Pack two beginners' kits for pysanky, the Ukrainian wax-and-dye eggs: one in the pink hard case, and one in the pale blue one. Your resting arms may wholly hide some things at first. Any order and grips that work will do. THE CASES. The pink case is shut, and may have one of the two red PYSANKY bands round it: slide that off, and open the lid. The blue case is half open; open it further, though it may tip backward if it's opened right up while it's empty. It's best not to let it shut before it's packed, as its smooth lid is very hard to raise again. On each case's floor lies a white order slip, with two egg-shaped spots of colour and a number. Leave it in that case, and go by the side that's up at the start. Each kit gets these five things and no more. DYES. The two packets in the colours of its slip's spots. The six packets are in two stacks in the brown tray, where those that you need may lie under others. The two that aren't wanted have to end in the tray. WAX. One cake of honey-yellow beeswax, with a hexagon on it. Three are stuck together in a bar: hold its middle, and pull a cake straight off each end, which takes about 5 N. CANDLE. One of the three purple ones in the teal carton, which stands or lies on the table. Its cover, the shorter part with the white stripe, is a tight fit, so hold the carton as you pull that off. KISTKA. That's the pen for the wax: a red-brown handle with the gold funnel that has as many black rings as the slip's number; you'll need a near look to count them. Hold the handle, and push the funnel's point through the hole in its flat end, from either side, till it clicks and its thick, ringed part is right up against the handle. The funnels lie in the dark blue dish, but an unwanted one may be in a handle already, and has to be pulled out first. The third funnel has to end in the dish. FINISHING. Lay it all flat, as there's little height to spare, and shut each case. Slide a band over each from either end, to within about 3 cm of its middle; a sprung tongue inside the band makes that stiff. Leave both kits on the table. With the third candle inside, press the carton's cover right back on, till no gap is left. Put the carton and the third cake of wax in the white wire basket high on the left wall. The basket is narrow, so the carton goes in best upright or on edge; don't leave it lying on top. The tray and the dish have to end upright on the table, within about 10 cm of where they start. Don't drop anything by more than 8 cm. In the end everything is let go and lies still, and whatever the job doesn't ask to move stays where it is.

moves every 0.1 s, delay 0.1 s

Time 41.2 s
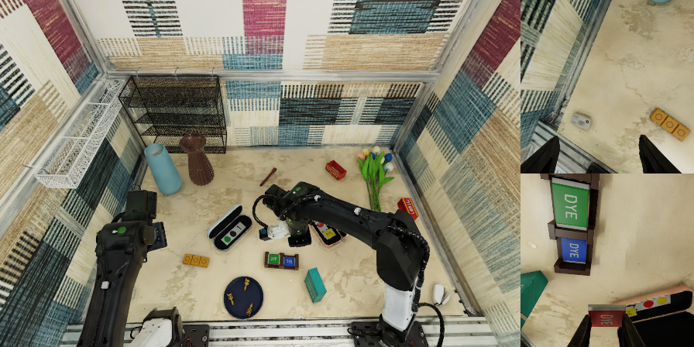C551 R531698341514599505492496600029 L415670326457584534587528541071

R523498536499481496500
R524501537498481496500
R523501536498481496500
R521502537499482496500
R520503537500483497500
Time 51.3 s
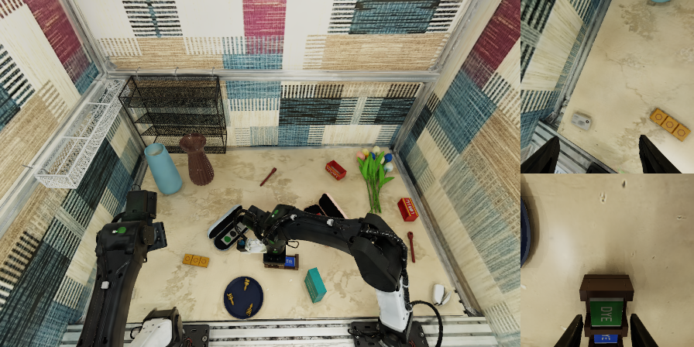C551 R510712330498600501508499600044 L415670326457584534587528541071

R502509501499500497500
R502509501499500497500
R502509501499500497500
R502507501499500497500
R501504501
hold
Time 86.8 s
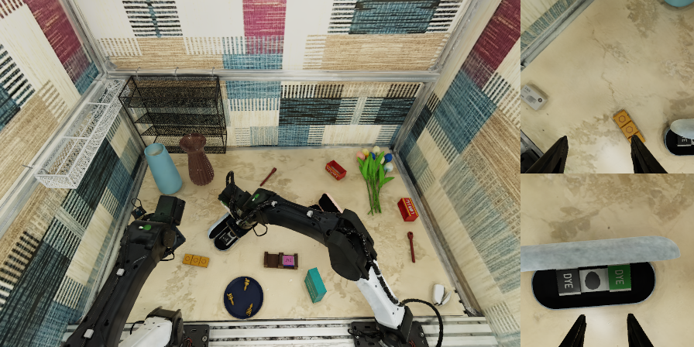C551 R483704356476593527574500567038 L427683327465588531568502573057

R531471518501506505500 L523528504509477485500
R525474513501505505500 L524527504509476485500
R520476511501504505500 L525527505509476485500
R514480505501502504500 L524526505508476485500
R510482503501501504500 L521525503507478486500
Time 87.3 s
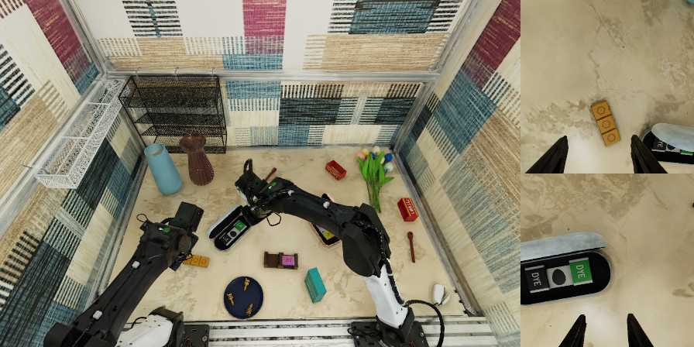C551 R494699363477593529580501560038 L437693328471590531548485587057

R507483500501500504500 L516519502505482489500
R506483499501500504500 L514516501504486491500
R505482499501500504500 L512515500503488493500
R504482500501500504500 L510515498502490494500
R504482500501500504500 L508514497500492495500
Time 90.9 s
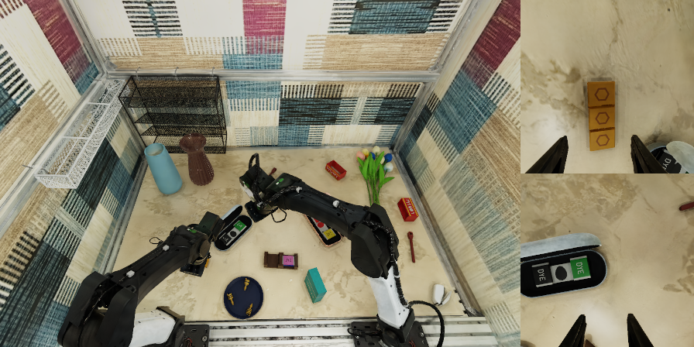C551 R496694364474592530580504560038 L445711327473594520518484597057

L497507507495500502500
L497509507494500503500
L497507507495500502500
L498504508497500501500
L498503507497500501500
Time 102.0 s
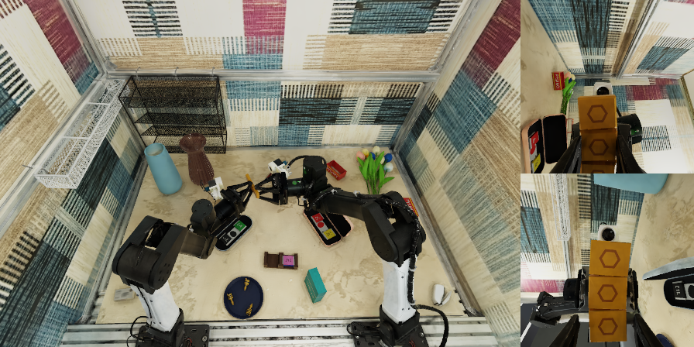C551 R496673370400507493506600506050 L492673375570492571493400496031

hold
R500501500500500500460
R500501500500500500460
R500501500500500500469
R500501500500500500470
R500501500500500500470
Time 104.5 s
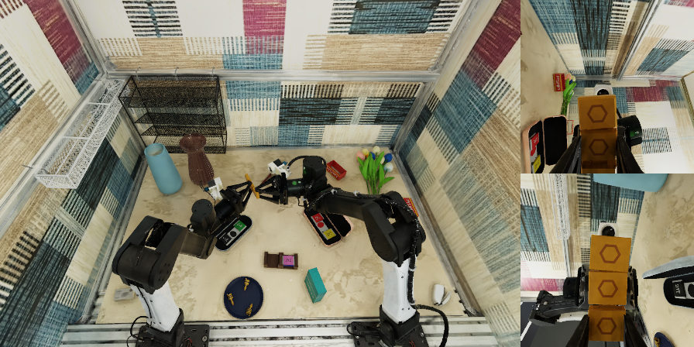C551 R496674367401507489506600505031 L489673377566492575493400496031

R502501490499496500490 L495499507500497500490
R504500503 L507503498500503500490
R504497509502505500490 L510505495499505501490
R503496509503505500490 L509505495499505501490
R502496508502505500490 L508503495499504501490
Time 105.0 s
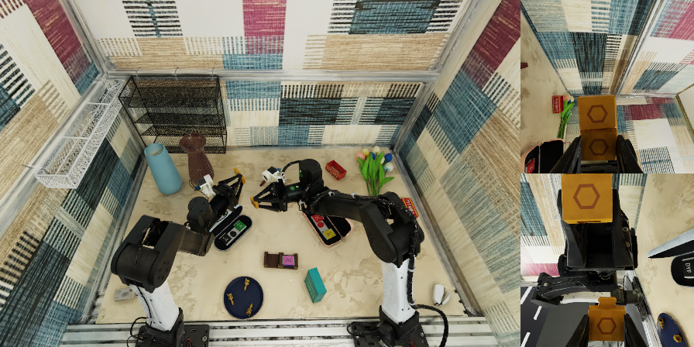C551 R495675361403506477506600501031 L483672382557491582492400494031

R501496507502504500490 L507503496499504501490
R500495505502503501490 L505503497499503500490
R500495502 L503503498
R500494501 L501503499
R500495500
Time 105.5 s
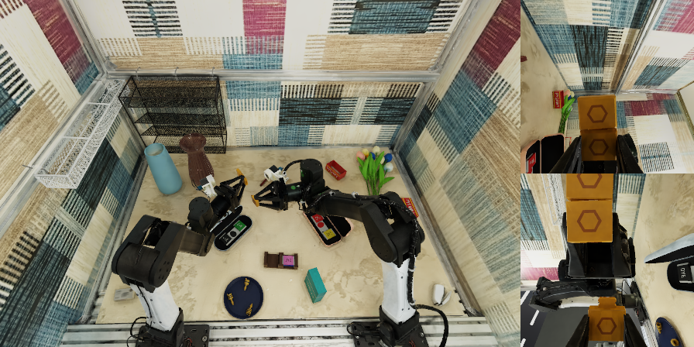C551 R495675363402506481506600502031 L485672381560491580492400495031

R500495500
R500495499
R500497499
hold
hold
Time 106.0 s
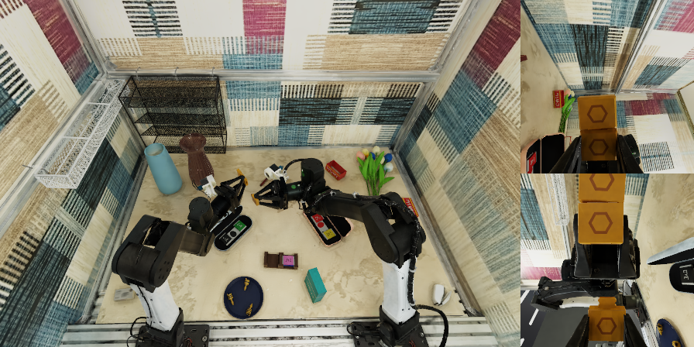C551 R495674363402506482505600503031 L485672381560491579492400495031

hold
hold
R499508502501503497490 L495500499500498500490
R497514505503507495490 L491500499
R494521503505510490490 L479500497500494500490
R491525500508512487490 L469497496501491500490
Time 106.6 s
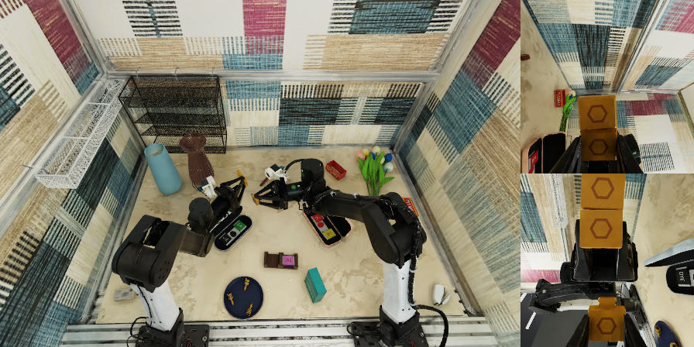C551 R495675364401508486508600504031 L485674380560492580493400496031

R489525496509510484490 L457494494502488500490
R488526494510509483490 L451486494504486500490
R491525496509507484490 L455482494505487500490
R493525497509506484490 L455482494506487500490
R494524496509505483490 L454485493505487500490
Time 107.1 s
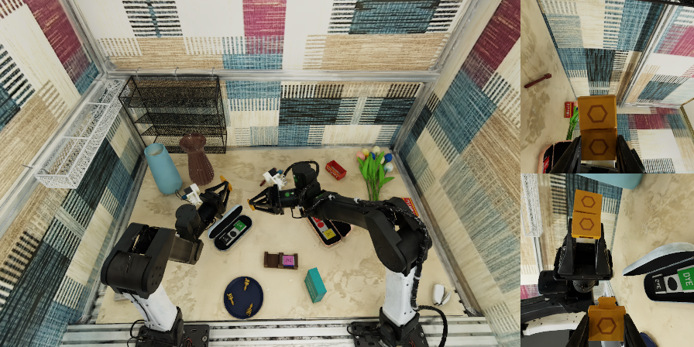C551 R492682362403525498524596513031 L470677378549496587494400499031

R494521496510504484490 L455487492504487500490
R493518495511502482490 L454486492504487501490
R492517496513501481490 L454485492505487501490
R493511499511501484490 L464487494504490501490
R493511498512499483490 L468490494503491501490
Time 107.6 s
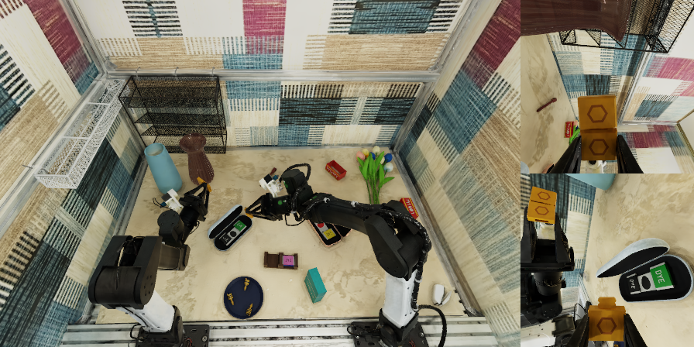C551 R489690360410544505544587521031 L453676376534496594494400498031

R494512498513499481490 L469490493503492501490
R493513498514497479490 L469490493503492501490
R492516496514496477490 L472491493503492501490
R494520496514495476490 L482491494503495501490
R496526496513495475490 L487491495503497501490
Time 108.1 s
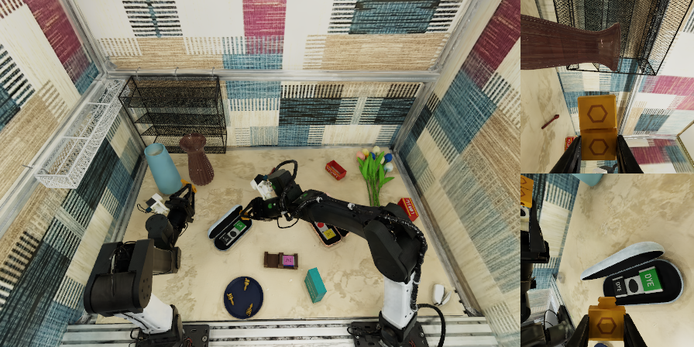C551 R486691359421560512559572536031 L442675375523496597495400497031

R497532496511494473490 L491490496503498501490
R498537496510493472490 L495490497503499501490
R498538495509492472490 L497490497503499501490
R500537494509491472490 L497490497503499501490
R500535494509490472490 L497491497503499501490
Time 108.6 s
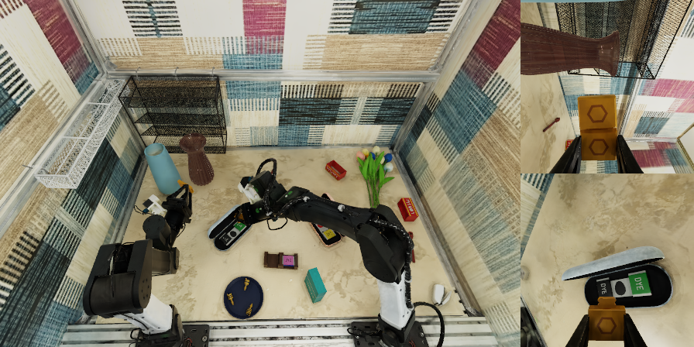C551 R482694358437575518571548551031 L440675374522496597495400497031

R500533494509490472490 L497491497503499501490
R501533494509489472490 L497493497
R501534494509489472490 L497496498
R499535495508488474490 L498498499
R496536496508488475490
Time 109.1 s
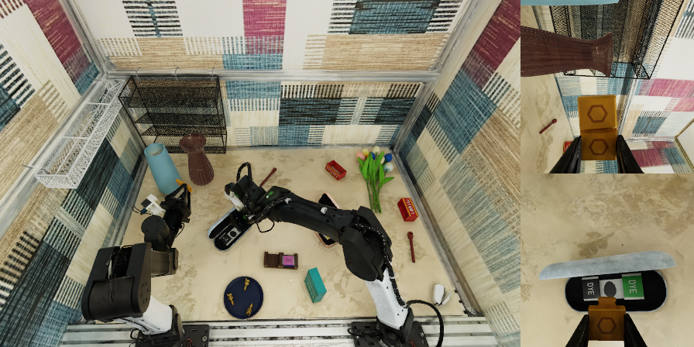C551 R478698356455586523573521565031 L439673374521494598495400495031

R495538497506490479490
R497539497504493483490
R499538497501495486490
R501531498500497489490
R501527499500497492490
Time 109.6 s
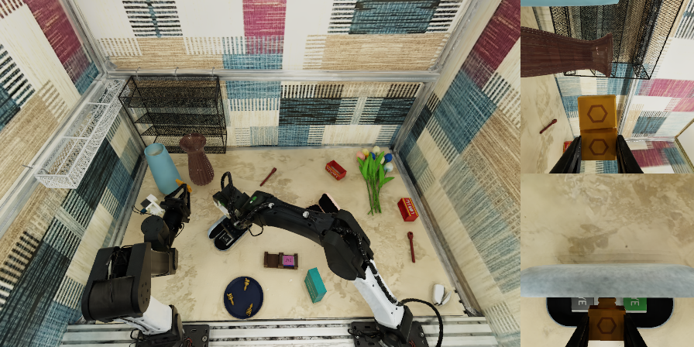C551 R475706356467591526569505572031 L439673374521494598495400495031

R501525497499498493490
R501526497498498493490
R500529497498498494490
R500529497498498494490
R500527497498498494490
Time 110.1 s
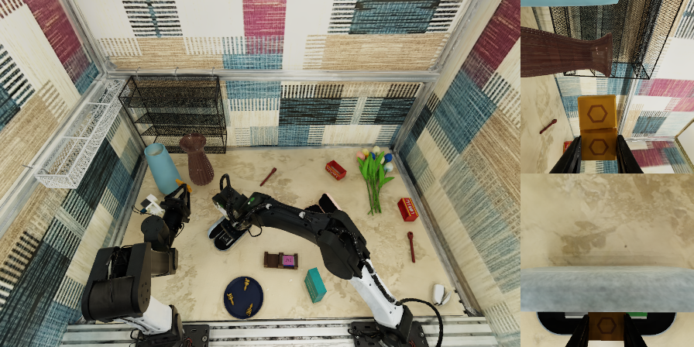C551 R475709357469591526568503573031 L439673374521494598496400494031

R500527497498498494490
R500526497498498494490
R500524498499498495490
R499520498499499496490
R499518498499499496490
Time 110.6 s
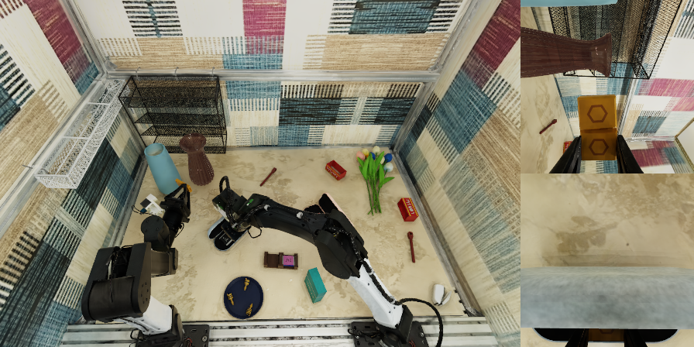C551 R475711357470592525568502573031 L439673374521493598496400494031

R500519497499499495490
R501519497499499495490
R501517496498499496490
R501511496499499497490
R500503498
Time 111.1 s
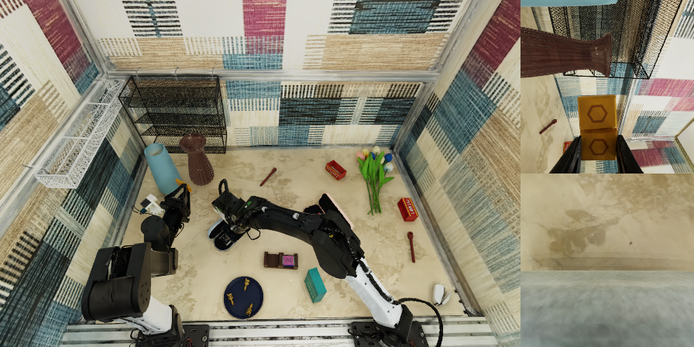C551 R475716357472593525568501573031 L439673374521493598496400494031

hold
hold
hold
R502502499
R501501499
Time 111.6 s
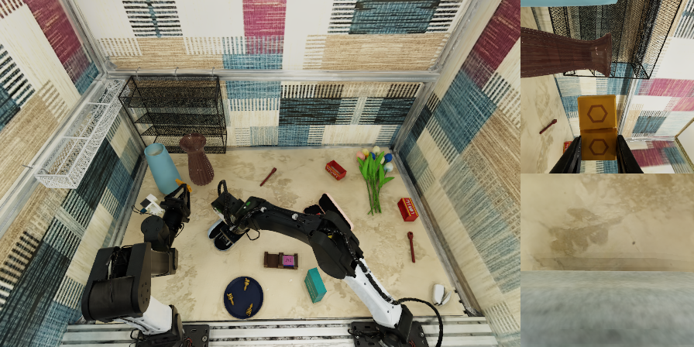C551 R475716356472593525567500574031 L439673374521493598496400494031

R501501500
hold
R501501500500500500514
R501501500499500500509
R501501499499500499508
R502501499
R503497498
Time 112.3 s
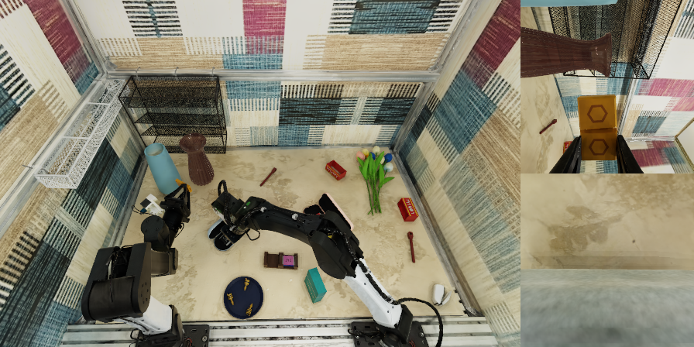C551 R475716356473593524567500574040 L439673374521493598496400494031

R504493496499500499500
R503481494498500502500
R502468492498501505500
R505457495496504510510
R508446499495508516510
R510445505493511521506
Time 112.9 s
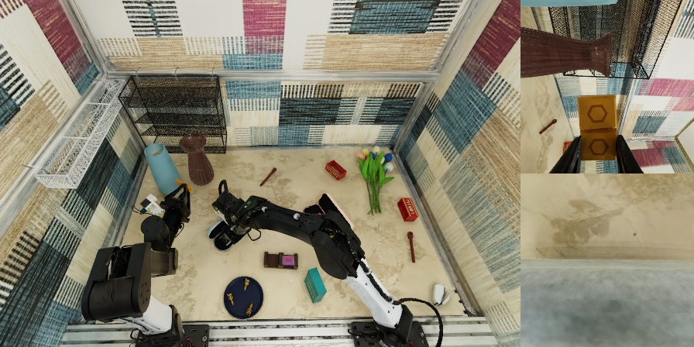C551 R476713354472594522568503573047 L439673374521493598496400494031

R509449511492513524500
R507458514491514525500
R504465512490513525500
R503467510490511526500
R500464510491510527500
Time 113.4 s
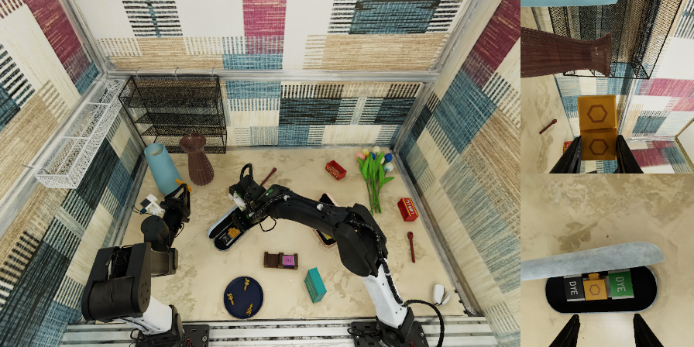C551 R483704359457588518576525559050 L439673374521493598496400494031

R500460511491510529500
R500456513492510530500
R501455513492509530500 L504500500500501500490
R502454514492508529500 L508500500500503500490
R502454514492506529500 L519499501500506500490
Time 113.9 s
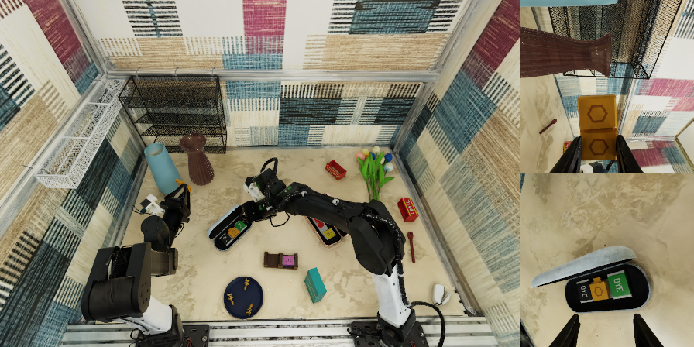C551 R487700363438577514574552542050 L439673374521493598496400494031

R503454513492505530500 L528499501500509500490
R504454511492504529500 L541499502501513500490
R505454510492503528500 L546499503501515500490
R501455507495501524500 L539499504501513500490
R502456506496500522500 L539500505500513500490
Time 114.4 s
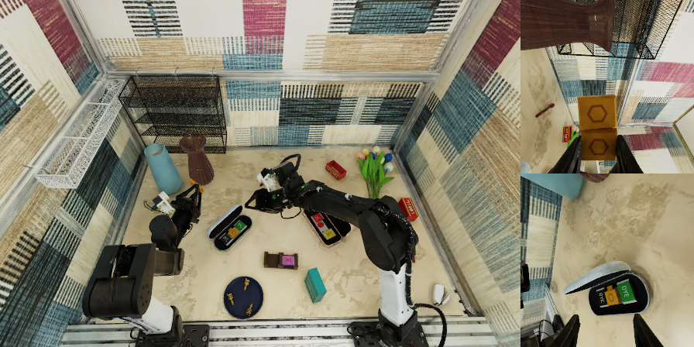C551 R491694370421560513561575526050 L451673373534493594495400494031

R503457505497499522500 L541500506500514500490
R505458505496499522500 L546500506501515500490
R509457506496498522500 L548502506500516500490
R511454509495498523500 L549502505500516500490
R510457507497497521500 L541500505500513500490
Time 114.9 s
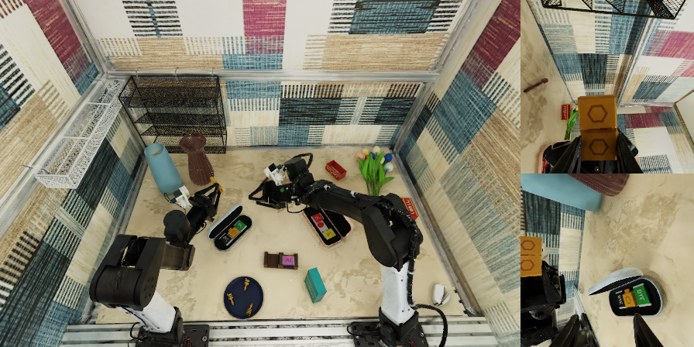C551 R494689373411545510546587516050 L467673374550493586494400495031

R511458506495495522500 L540500505500513500490
R514460507493493523500 L541502505500513500490
R517462511492492522500 L541504505499513500490
R518469512492492520500 L537505504499511500490
R514477511494493515500 L526504503499508500490
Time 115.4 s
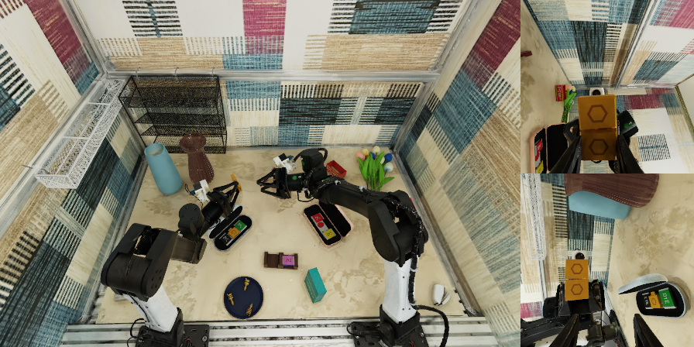C551 R500678380403523506524597507050 L482672374564491576493400494031

R505477510497493513500 L521504503499507500490
R498476510499493512500 L520504504499506500490
R495477507501494510500 L518504504499505500490
R495483503502495507500 L515505503498504500490
R494486499502496505500 L511505503498503500490
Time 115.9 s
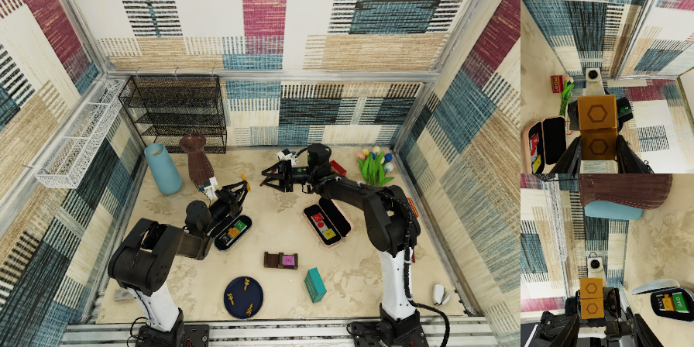C551 R502675385401512501512599500050 L488672375569490572492400494031

R492487498503497504500 L509505503498503500490
R490489496503497503500 L509505503498503500490
R490490496503497503500 L509506503498503501490
R491491497503497503500 L509506503498502500490
R492491498504498502500 L508507503498502500490
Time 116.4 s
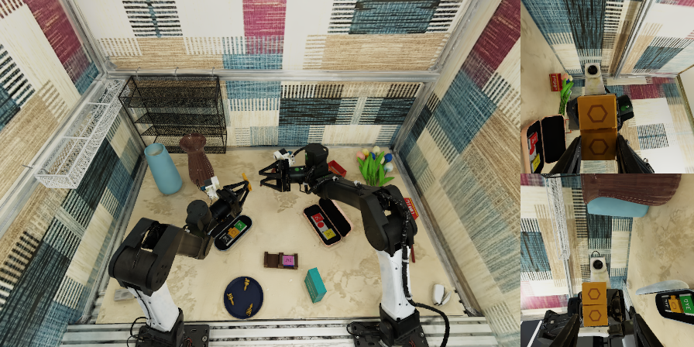C551 R499674385401510499510599499050 L489671374570490571492401493031

R494491499504498502500 L508507503497502500490
R496491499504499502500 L507506503
R497492499503499502500 L507505503
R498494500503499502500 L506506503
R498494500503499502500 L503506502
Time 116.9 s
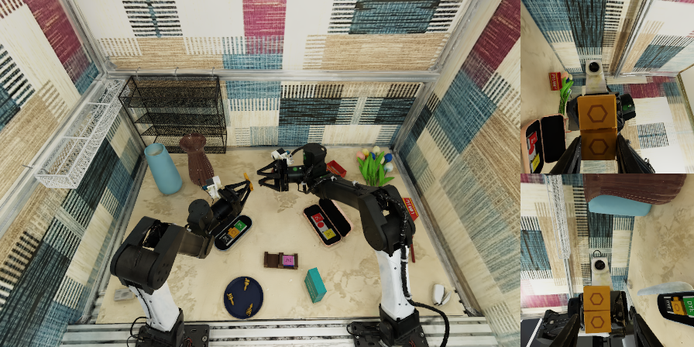C551 R498674384400510498510600500050 L491672375571490570492401494031

R498494500503499502500 L501504501
R499493499503499502500
R499494499
R499495499
R499496499
